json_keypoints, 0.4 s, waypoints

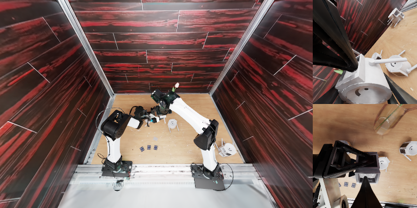R 332 4 204, 30 6 -95, 17 -99 0, 0. L 359 4 161, 19 -98 2, -54 -12 -83, 72. Camera -58 26 795, 63 4 -78, 5 -100 -1
{"right": {"points": [296.9, -2.5, 318.7, 330.7, 14.0, 204.3, 334.1, -5.7, 204.3]}, "left": {"points": [335.3, 122.1, 158.5, 333.9, -1.2, 122.3, 383.2, 9.9, 198.9]}}

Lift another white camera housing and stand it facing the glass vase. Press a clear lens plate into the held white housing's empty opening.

{"right": {"points": [301.5, -3.4, 319.9, 337.6, 15.0, 206.5, 340.9, -4.8, 206.1]}, "left": {"points": [334.4, 124.0, 150.2, 344.7, 3.7, 128.9, 373.9, 9.6, 170.4]}}
